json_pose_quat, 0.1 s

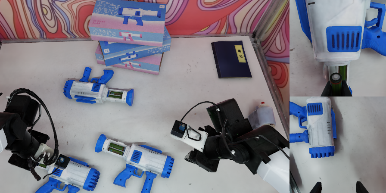R 208 -163 138, 19 41 -89, 90 -43 0, 45. L 216 284 74, -3 1 -100, -94 34 4, 13. Camera 20 -17 795, 49 -3 -87, -3 -100 2
{"right": {"position": [0.208, -0.163, 0.138], "rotation": [0.126, -0.823, -0.519, -0.195], "gripper": 0.045}, "left": {"position": [0.216, 0.284, 0.074], "rotation": [0.011, 0.573, -0.819, -0.014], "gripper": 0.013}}

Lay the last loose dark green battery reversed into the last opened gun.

{"right": {"rotation": [0.127, -0.822, -0.520, -0.196]}, "left": {"position": [0.223, 0.286, 0.077], "rotation": [0.002, 0.574, -0.819, -0.007], "gripper": 0.000}}
